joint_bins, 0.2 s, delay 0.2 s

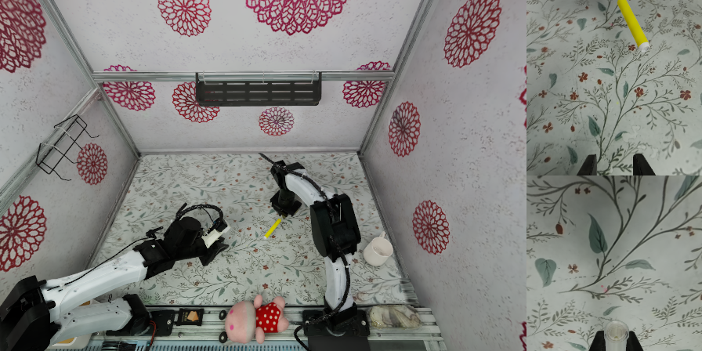R joints 20 116 92 -69 -5 59, 353 -158 66, -3 6 -100, -62 -79 -3, 14. L joints -45 67 34 -10 9 7, 215 56 114, 41 -62 -67, -83 -55 0, 26. Camera -124 -91 875, 64 1 -77, 0 -100 -1

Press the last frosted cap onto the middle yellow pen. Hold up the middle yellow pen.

114 142 145 125 131 84 0 128 128 128 128 128 128 72
